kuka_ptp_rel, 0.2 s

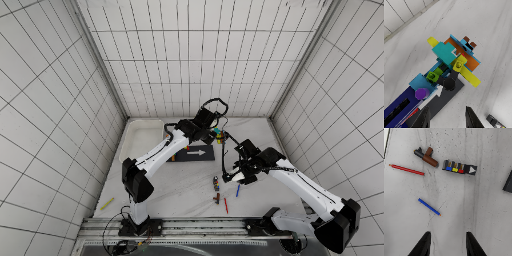R joints 33 70 63 -70 -8 -76, 185 -156 173, 11 23 -97, 92 34 18, 37. L joints -44 107 110 -53 -5 -1, 363 -29 272, 52 -39 -76, -66 -75 -6, 33. Camera -120 61 893, 65 0 -76, 0 -100 0

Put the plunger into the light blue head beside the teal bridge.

R: PTP_REL {A1 3.95, A2 2.22, A3 -1.14, A4 1.31, A5 1.04, A6 -4.21}
R: GRIP(37.4)
L: GRIP(33.1)
